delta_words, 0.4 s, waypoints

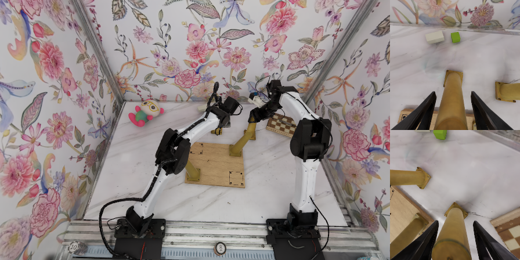R 301 751 646, -33 92 21, 85 19 49, 62. L 109 747 632, 3 78 62, 100 -5 1, 62. Camera 858, -1 79 61, 100 1 0

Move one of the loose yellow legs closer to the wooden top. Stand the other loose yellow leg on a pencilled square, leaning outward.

R right 1 up 7 away 1 tipaway 1 open 1 L right 1 up 5 away 1 tipaway 0 close 1
